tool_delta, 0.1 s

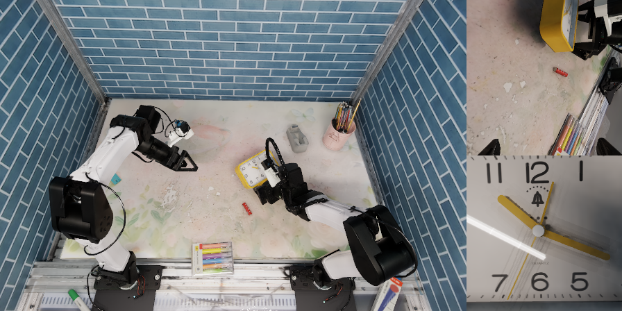R 138 866 411, -41 71 58, 82 2 57, 86. L -131 730 407, 72 68 -8, 55 -64 -54, 77. Camera 909, 2 85 52, 100 -2 0

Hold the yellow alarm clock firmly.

R534458515510534495481 L524507529500500500499
